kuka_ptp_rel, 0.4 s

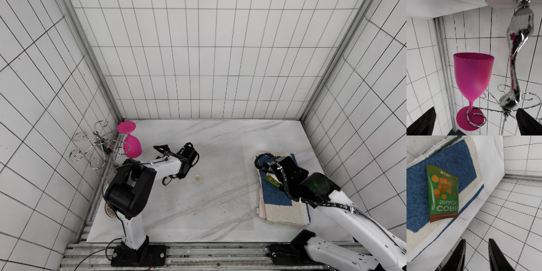R joints 34 56 53 -61 44 -37, 236 -284 219, 65 -39 -65, 57 -32 76, 27. L joints -29 105 61 -36 -85 100, 361 298 166, 49 87 -9, -87 49 2, 91. Camera -126 63 879, 65 -1 -76, -1 -100 0

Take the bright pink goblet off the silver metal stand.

R: GRIP(27.6)
L: PTP_REL {A1 4.94, A2 5.34, A3 5.42, A4 0.04, A5 -0.28, A6 3.13}
L: GRIP(91.2)
